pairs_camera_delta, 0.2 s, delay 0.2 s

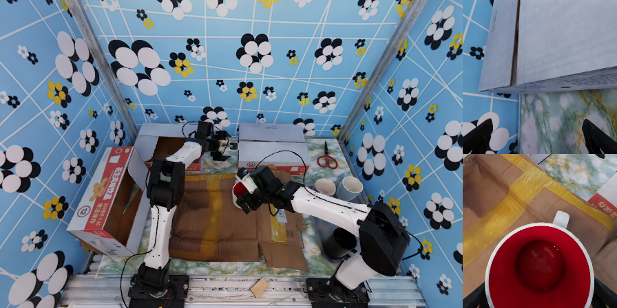R 62 164 847, -43 17 88, 71 -53 45, 92. L -14 -36 1038, 65 2 76, -4 100 1, 92. Camera 886, 1 -64 -76

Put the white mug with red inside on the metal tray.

R: position x=-16 y=+1 z=+23 rotation rx=+0.6 ry=-1.1 rz=+0.3 grip=+1 | L: position x=+0 y=+0 z=+0 grip=+1
